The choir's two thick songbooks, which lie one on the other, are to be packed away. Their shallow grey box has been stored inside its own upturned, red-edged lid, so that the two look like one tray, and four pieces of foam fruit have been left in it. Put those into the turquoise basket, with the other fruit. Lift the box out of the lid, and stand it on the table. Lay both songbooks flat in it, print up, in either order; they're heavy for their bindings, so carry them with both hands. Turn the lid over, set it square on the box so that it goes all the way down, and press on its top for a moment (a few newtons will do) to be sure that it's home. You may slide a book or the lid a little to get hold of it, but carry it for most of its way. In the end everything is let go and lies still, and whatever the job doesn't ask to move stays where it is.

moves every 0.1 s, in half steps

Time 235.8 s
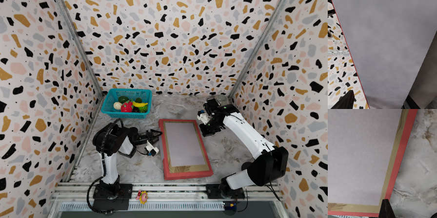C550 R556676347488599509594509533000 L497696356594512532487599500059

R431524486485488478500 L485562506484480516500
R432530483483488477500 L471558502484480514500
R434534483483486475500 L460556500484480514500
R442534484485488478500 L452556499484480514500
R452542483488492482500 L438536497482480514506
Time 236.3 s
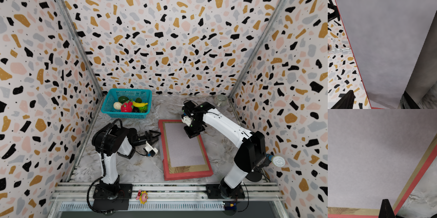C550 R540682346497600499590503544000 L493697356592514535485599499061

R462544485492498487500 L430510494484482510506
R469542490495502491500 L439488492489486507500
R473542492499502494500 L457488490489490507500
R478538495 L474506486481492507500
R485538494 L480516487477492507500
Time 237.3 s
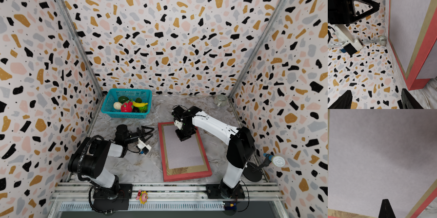C550 R530689346499600500590501543000 L484682355591512540486599501065

R502532486493500491500 L486526502481488505500
R500532486493498491500 L485526504483488506500
R502530484493498491500 L485528504481488505500
R504524484495498493500 L485534506481488505500
R506520485495498493500 L487538506481490505500
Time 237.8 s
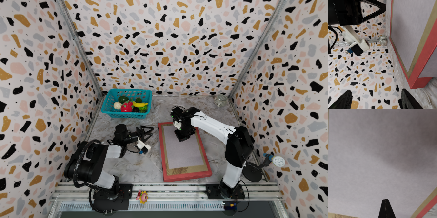C550 R529691346499600499590501543000 L483681354591513540486599500065

R508520485495498493500 L489538509483490506500
R508520483495498493500 L491536507485490506500
R508520483495498493500 L491536509485490506500
R506516485495500493500 L491532509487490504500
R503508492 L493526507491492505500
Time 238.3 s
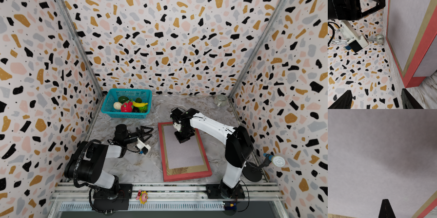C550 R530693344501600497590501544000 L483683355590515541485599495065

R505504497 L493522505494494503500
R504504499 L496516501496496501500
R504502499 L498510500
R504502499 L501504496
hold
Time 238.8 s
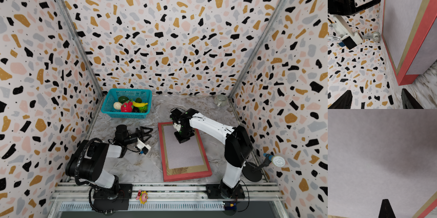C550 R530694344502600497590500544000 L482686355588518543484598491065

L500496498
L502494498
L502494498
L502496498
hold
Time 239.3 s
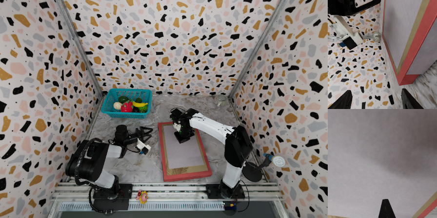C550 R530694344502600497590500544000 L482685355588518544484598493065

hold
hold
hold
hold
R500512498
R500526498
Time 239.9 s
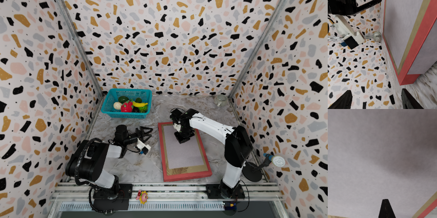C550 R530695344503600496590499544000 L482685355588517544484598493065

R498538502
R493540507
R488538513505500505500
R488534513505500505500
R488526514505500505500
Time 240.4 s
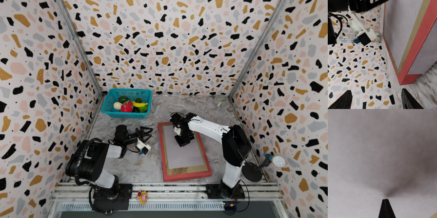C550 R531702342504600495590499544000 L482685355588517544484598493065

R490522511504500503500
R493520507
R497518504500500500500
R498520502
R500526500498500498500
R500526498
R500526498
R500526498
R500526498
R500526498
R500526498
R500526498
R502526498
R500526498
R500526498
R500526498
R500526498
R502526498
R502526498
R502526498
R500526498
R500526498
R500526498
R502526498
R502526498
R495502505502500500500
R490478511505500505500
R499446510509500507540
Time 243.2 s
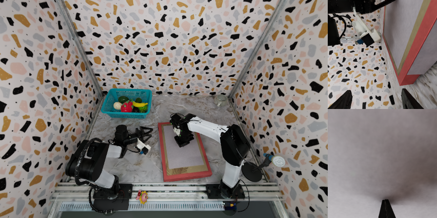C550 R531704343504600495590499544008 L482685355588517543484598493065

R506416513514500512540
R512388514520498517525
R516368514524498519500
R520366515524498519500
R523374511522498515500
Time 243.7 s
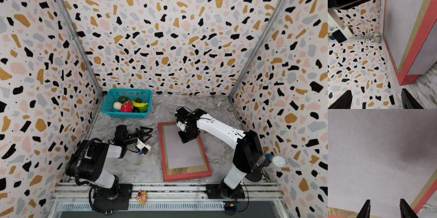C550 R534686343496600504590502543040 L482685355588517543484598493065

R517412506515498510500
R509444505511496508500
R503470505507496505500
R499476508507498505500
R499476510507498505500
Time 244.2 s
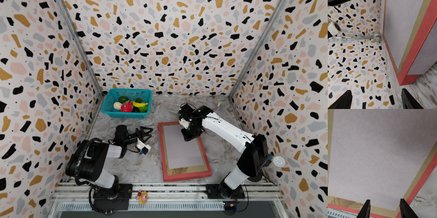C550 R536680343495600506590502544040 L482685355588517543484598493065

R497476510507498505500
R497476510509498505500
R497480510507498505500
R497486506505500505500
R497494506
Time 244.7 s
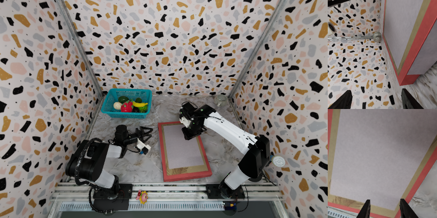C550 R536677344493599509590502544040 L482685355588517543484598493065

hold
R498502502
R498502502
hold
hold
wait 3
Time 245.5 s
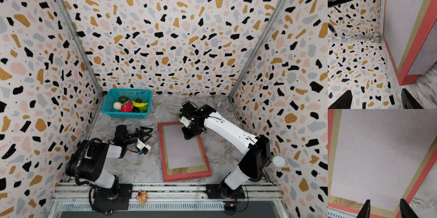C550 R536677344492599510590503544040 L482685355588517543484598493065

hold
hold
hold
hold
hold
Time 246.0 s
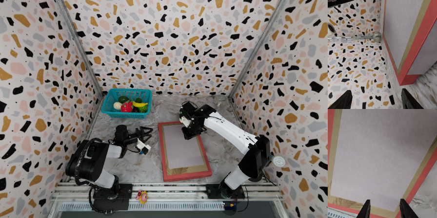C550 R536677344492599510590503544040 L482685355588517543484598493065

hold
hold
hold
hold
hold
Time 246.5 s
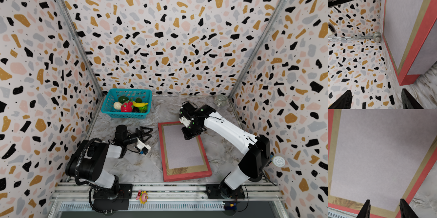C550 R536677344493599509590503544040 L482685355588517543484598493065

hold
hold
hold
hold
hold
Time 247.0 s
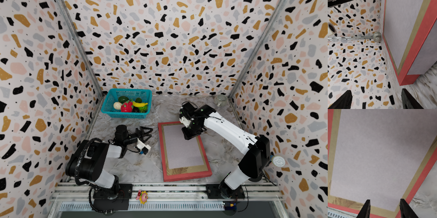C550 R536678344493599509590503544040 L482685355588517543484598493065

done
